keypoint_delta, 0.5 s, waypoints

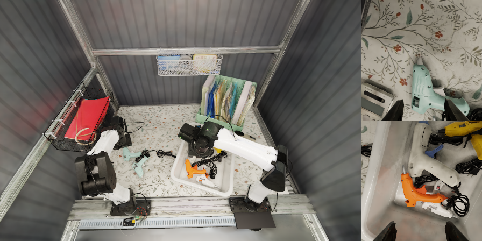R 71 668 347, -3 97 23, 100 3 2, 53. L -366 775 463, -22 94 27, 92 11 38, 51. Camera 875, -2 77 64, 100 2 0

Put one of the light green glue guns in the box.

R681466448443470509446501528 L490577512503502497496501490
